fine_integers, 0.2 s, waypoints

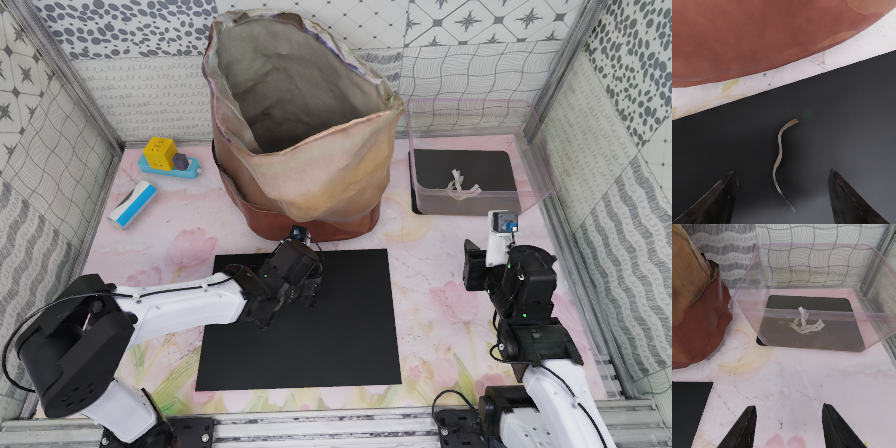R 288 -301 180, 91 1 -42, 1 -100 1, 43. L 296 50 57, 57 -17 -81, -31 -95 -1, 66. Camera -88 -40 850, 54 1 -84, -3 -100 -3
28815,-30115,17958,-26474,-251,-16862,4325,29568,5011,5686,28709,-4592,9436,6564

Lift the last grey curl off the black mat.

28808,-30111,17944,-26489,-259,-16833,4396,30392,4508,6076,28258,-4477,10122,3500
